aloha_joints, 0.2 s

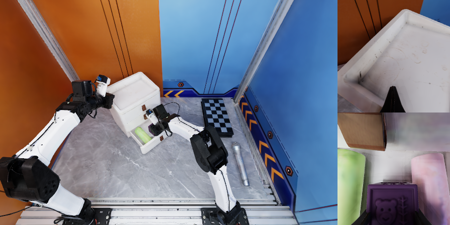R joints 35 127 97 -26 -7 -9, 441 24 56, 38 41 -83, 72 -69 -1, 48. L joints -4 95 88 -25 13 9, 491 232 280, 82 -28 -50, -33 -94 -1, 0. Camera -58 -63 795, 65 0 -76, 0 -100 -1
[-0.063, 1.666, 1.538, -0.429, 0.233, 0.165, 0.00, 0.610, 2.212, 1.687, -0.457, -0.131, -0.159, 0.52]

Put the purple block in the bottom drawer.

[-0.062, 1.681, 1.530, -0.449, 0.232, 0.160, 0.00, 0.620, 2.213, 1.680, -0.453, -0.116, -0.152, 0.04]
